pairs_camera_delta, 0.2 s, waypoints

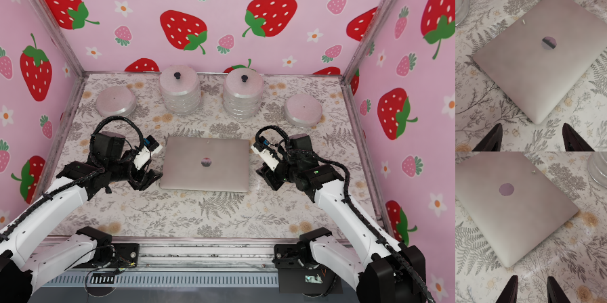R 108 53 853, -50 -2 87, 68 -63 37, 30. L -229 53 848, 48 1 88, 67 65 -37, 61. Camera 891, 2 -50 -87

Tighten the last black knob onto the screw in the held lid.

R: position x=+0 y=+0 z=+0 grip=-1 | L: position x=+0 y=-1 z=-1 rotation rx=+0.5 ry=+0.0 rz=+0.1 grip=-1
